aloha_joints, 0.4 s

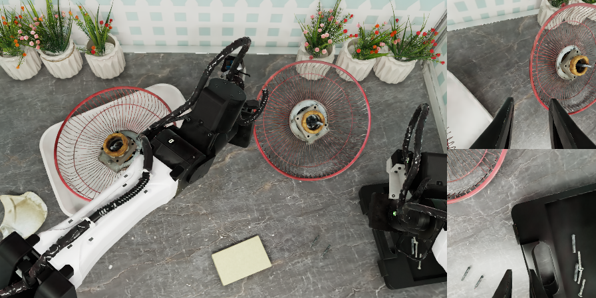R joints -6 81 52 -41 -2 2, 301 -333 94, 34 -1 -94, -13 -99 -4, 18. L joints -40 118 102 -19 -9 -15, 475 -51 202, 71 -38 -60, -39 -92 12, 32. Camera 72 1 867, 43 -3 -90, -2 -100 2
[-0.704, 2.066, 1.774, -0.333, -0.151, -0.254, 0.35, -0.113, 1.412, 0.913, -0.719, -0.029, 0.029, 0.19]

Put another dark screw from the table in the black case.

[-0.704, 2.066, 1.774, -0.333, -0.151, -0.254, 0.36, 0.155, 1.394, 0.940, -0.905, 0.136, 0.641, 0.19]
